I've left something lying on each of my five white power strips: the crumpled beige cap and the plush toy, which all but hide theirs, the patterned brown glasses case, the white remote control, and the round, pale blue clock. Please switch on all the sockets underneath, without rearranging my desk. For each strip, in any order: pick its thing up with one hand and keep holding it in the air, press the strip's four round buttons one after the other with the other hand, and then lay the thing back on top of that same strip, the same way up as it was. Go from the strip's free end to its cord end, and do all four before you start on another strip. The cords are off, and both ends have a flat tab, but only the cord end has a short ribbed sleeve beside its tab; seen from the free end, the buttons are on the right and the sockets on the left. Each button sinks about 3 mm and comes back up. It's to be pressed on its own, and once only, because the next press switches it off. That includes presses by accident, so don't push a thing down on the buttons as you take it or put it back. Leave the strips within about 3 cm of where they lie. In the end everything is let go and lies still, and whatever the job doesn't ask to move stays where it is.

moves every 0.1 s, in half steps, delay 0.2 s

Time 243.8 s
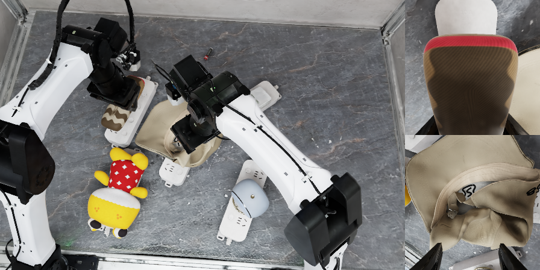C570 R496678310483598505579511560068 L447693340508600495592490461062

R599410410511512493507 L508538507
R599426410510514492500 L507530504
R598438412510514492500 L506524501
R581460427513512494500 L504520500
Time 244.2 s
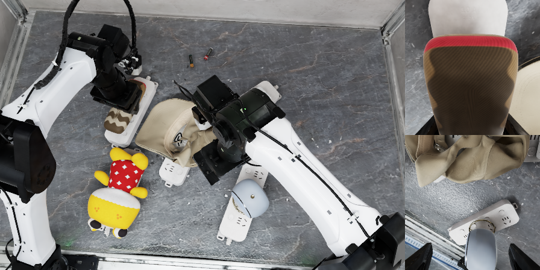C570 R513671292495600497583506556087 L448697340509600496592490462062

R566480444514510497500 L505518499
R534494478520508505500 L504518498
R510500506524506510500 L504518498
R492488525528504515500 L504516498
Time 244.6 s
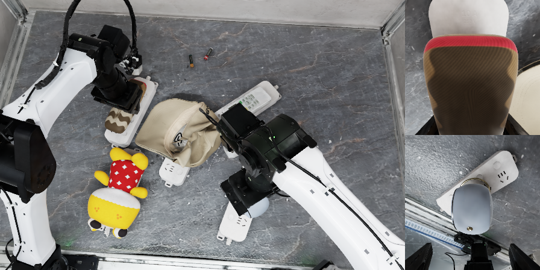C570 R527671277506599488586501552087 L448698341509600497592491462062

R481476535533502520500 L504510498
R479468539534502521500 L504504498
R481466535533502520500
R482466534533502520500
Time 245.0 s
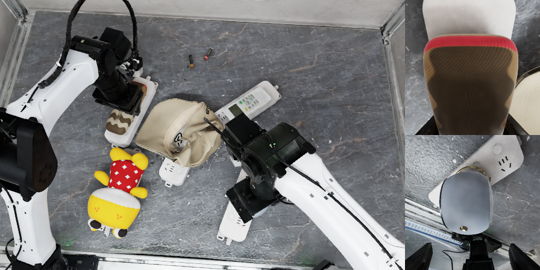C570 R530674275508599486586500550087 L448700341509599495592490463062

R483464532531502519500
R485466528529502518500
R488474523522500513500
R489484519514500508500
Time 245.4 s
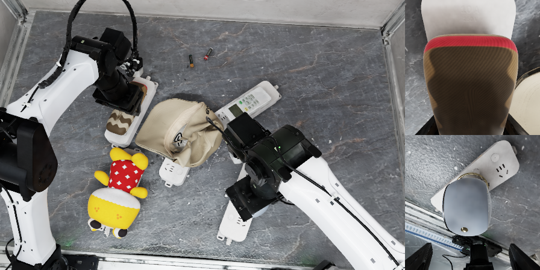C570 R529673276505600492587500550087 L448701341509599495592490463062

R492492514507500504500
R494496510
R497498505
hold
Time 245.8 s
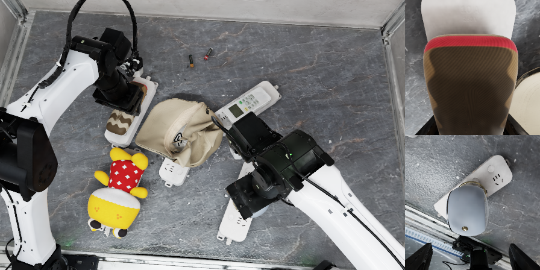C570 R528670278500600499587500550087 L448701341509599495592490463062

hold
hold
L501498503503500499533
L501498503503500499533
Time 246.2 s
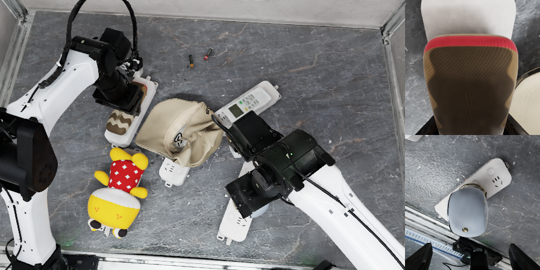C570 R528670279500600500587500550087 L448701341509599495592490463062

L499496502502500501520
L501494503
L501494503
L500494504
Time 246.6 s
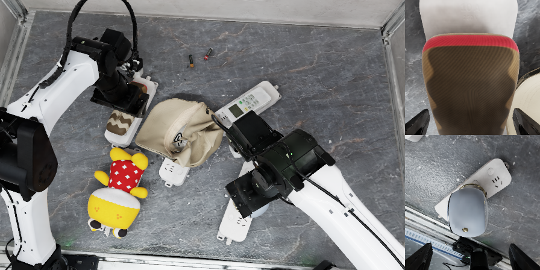C570 R528670279500600500587500550087 L448701340509599495592490463094

L498478503
L495460504
L494434506
L492414505
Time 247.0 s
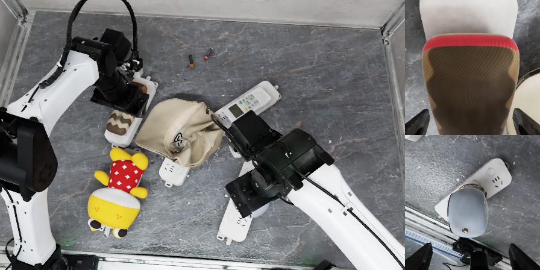C570 R528670279500600500587500550087 L448701341509599495592490463094

L491420499
L487434490
L486460485495502501500
L486476485495500501500
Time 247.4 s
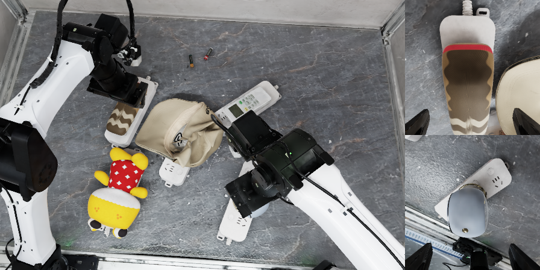C570 R528670279500600500587500550087 L449690343510599499592490463094

L487486490
L491486495
L492486498
L494486499
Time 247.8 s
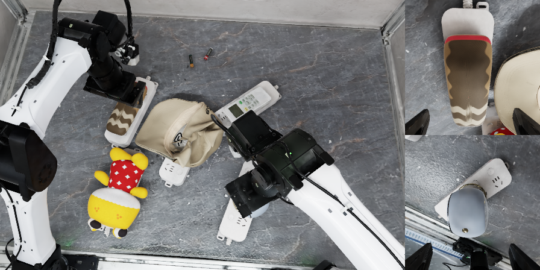C570 R528670279500600500587500550087 L448688342509599496592490463094

L496486500
L497488501
L500490500
L500492500
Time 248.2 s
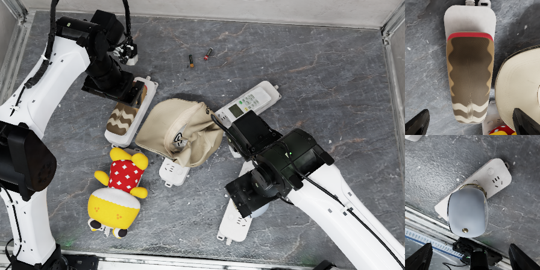C570 R528670279500600500587500550087 L447687341509599495593490464094

L502496501
hold
hold
hold
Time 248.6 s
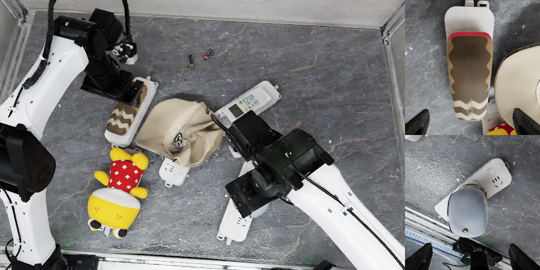C570 R528670279500600500587500550087 L447686341509599496592490463094

R499518502500498500500
R499536502500494500500
R501564503500490500500
R501582503500488500500
R498576508502490501500
R494566510505492503500
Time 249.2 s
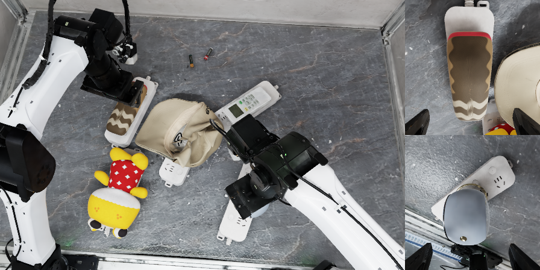C570 R528676278502600498586500551087 L447686341510599496592490463094

R492552514507494504500
R495548509505494503500
R495538509503496502500
R497534505
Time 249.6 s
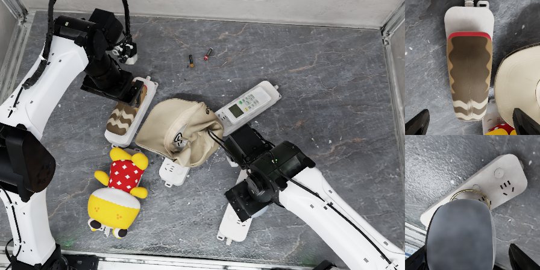C570 R528686278501600498585500553087 L447686341510599496592490463094

R498524503
R500516500
R501512498
R502510497
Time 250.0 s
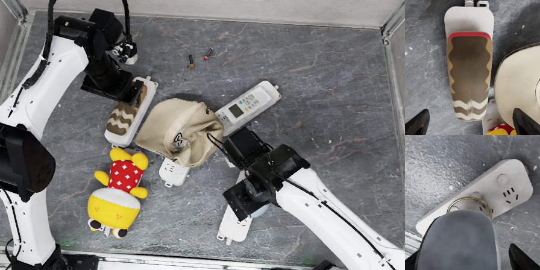C570 R528689279501600499584500554087 L447686341510599496592490463094

R503510495
R503510495
R503508495
R501504498
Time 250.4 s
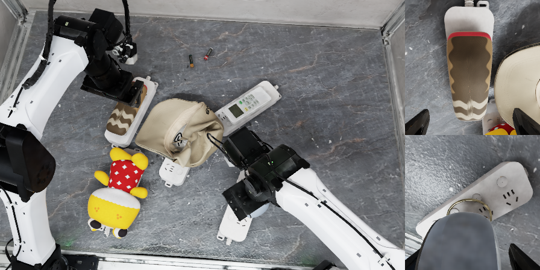C570 R528690280500600500584500554087 L447686341510599496592490463094

hold
hold
hold
R501502498500500500495
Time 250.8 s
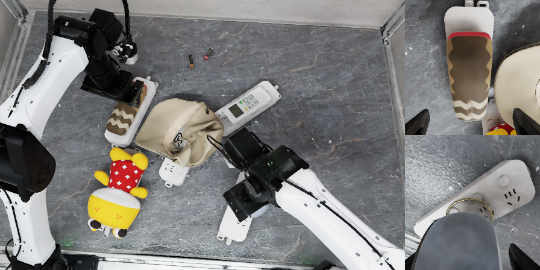C570 R528690279501600499584500555087 L447686341510599496592490463094

R501502498500500500495
R501500498500500500490
R500498500500500500490
R499498502500500500490
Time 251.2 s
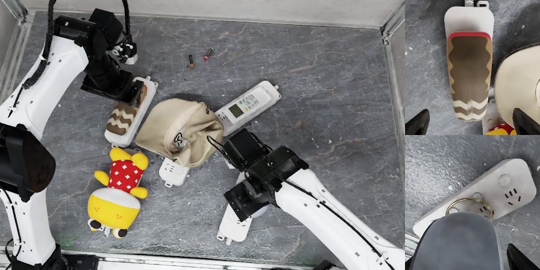C570 R528691279501600499584500555081 L447686341510599496592490463094

R499498502500500500490
R499498502500500500490
R499498502500500500490
R499498502500500500490
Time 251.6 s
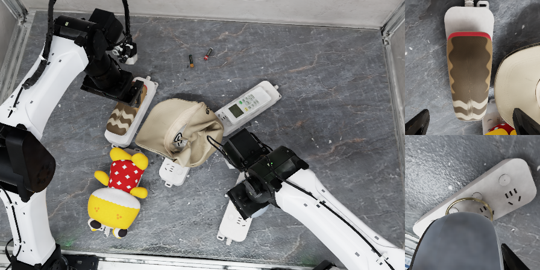C570 R528691279501600499584500555066 L447686341510599496592490463094

R499498502500500500490
R499498502502500501490
R499498502502500501490
R499498502502500501490
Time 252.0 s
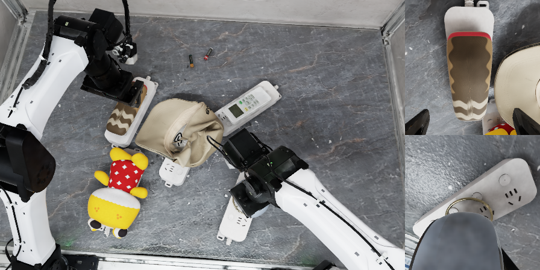C570 R528691279501600499584500555051 L447686341510599496592490463094

R499498502502500501490
R499498502502500501490
R497498501502500501495
R499478502502500501495 L515496490500506500500
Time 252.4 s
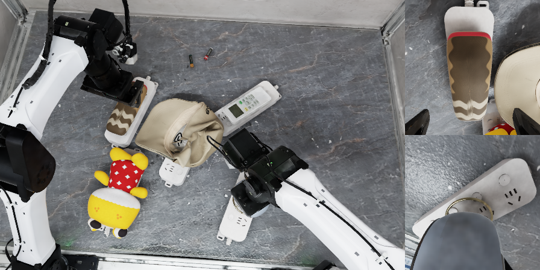C570 R528691279501600499584500555044 L447686341510599496592490463094

R500460500500500500495 L532492482500510500500
R524434503502500501505 L566484465502520501500
R550418502500502500500 L597476451504530500500
R596432499498508499500 L621470435509536501495
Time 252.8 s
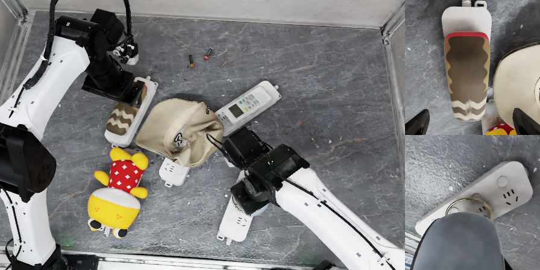C570 R528688280500600500584500555044 L449686341510599496592490461094

R621448496498510499500 L629462429513538498495
R633472492497512498500 L627460429515538498490
R629488491495510497500 L624466434518536497490
R623500493495512497500 L625472440518534497490
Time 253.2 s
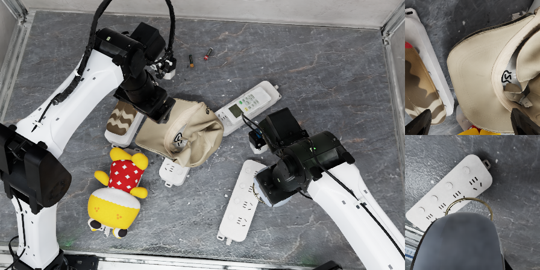C570 R542679284500600502589500546044 L470683330510599496581490442088

R620506495497514498500 L629472445522532495490
R610504496498516499500 L632478447523532493490
R597504498498516499500 L632496447520530494490
R574502500498512499500 L634516448516528496490
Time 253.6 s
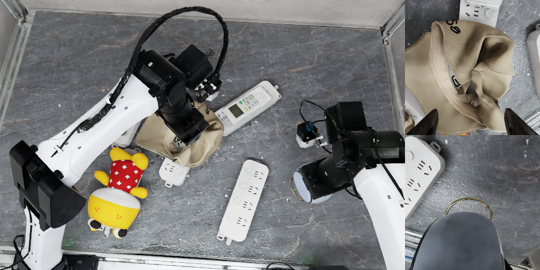C570 R564678285500600500594500533044 L492677317514599502566492425072

R556500504497510501500 L637530452516526496490
R532496505 L636548453516522496490
R513494506 L631558453516520493490
R502496504 L602572470515514495490
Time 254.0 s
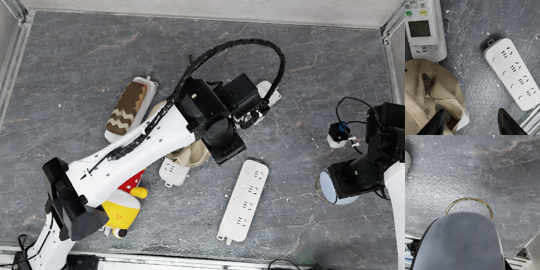C570 R577679284501600499597500523044 L514676306520598507550496413058

R499496502 L574582489512508496490
R499496502 L541574509509500496490
R499496502 L522570518507496500490
R499496502 L514554520507496500490
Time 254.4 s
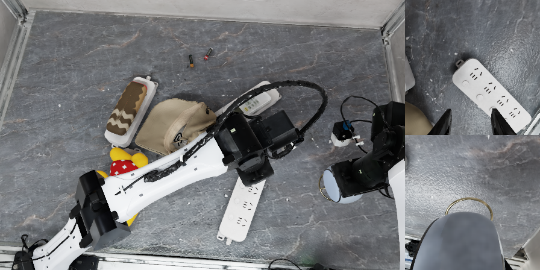C570 R578678285501600499597499523044 L529684296524597508539498408043

L514534520508496498490
L510524518505496499490
L507518516505496499490
L506518513504496500490
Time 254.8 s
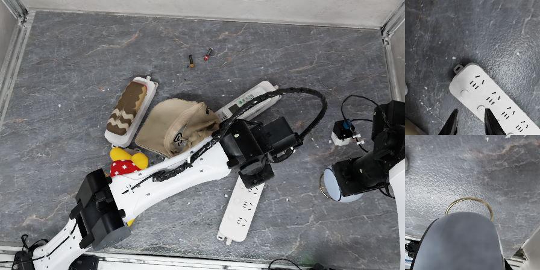C570 R578678285501600500597499523044 L530690297524597509540499408028

L503518514503496502490
L503516511503498502491
L500516507503498502493
L501514505501498503495
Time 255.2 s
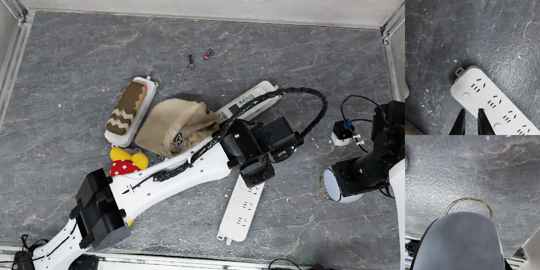C570 R578678285501600499597499523044 L531690298525596511540500408011

L498512503499498502495
L499508502
hold
hold
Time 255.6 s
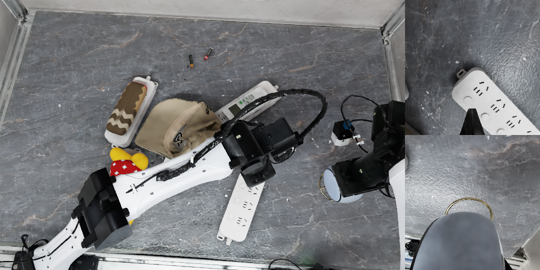C570 R578678285501600499597499523044 L531692299524596512541501409000

hold
L492512505498500503500
L485526510497498505500
L484538507497500510500
L486548501496500511500
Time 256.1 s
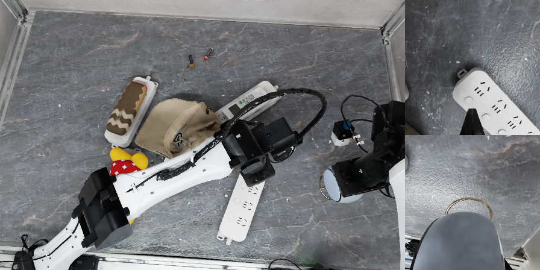C570 R578678285501600499597499523044 L531692299524596512542501409000

L491548495496502511500
L492542493495502509500
L492536493495502509500
L492532493496502507500
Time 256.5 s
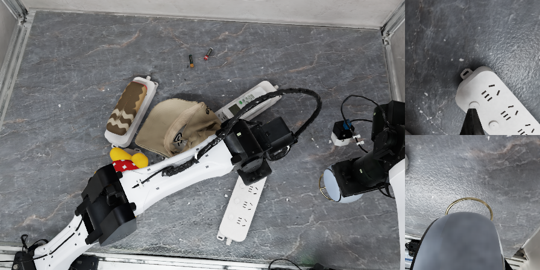C570 R578678285501600499597500523044 L529698300520597510543500410000

L492530493497502505500
L492530493497502505500
L494522494
L494516494
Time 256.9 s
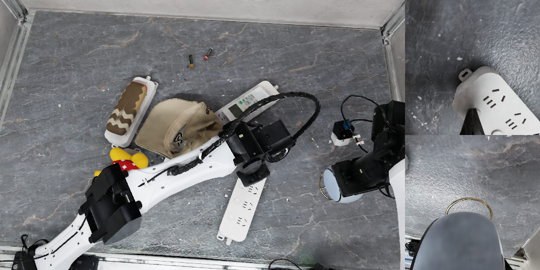C570 R578678285501600499597500523044 L529702300518598509543500410000

L494516494
L494516494
L494516494
L494516494
L494514494
L494512494
L494512494
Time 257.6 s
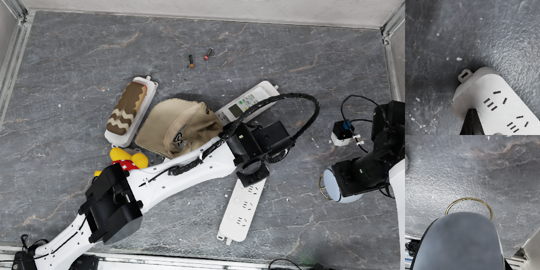C570 R578678285501600499597500523044 L529703300518598509543500410000

L494512494
L494512494
L494512494
L494512494
L494512494
L494512494
L494512494
L494512494
L500472496502502497500
L508434495506502490500
L504416489507504488500
L503400483508504486500
L492402463506508490500
L485412440504512493500
L486428438502512497500
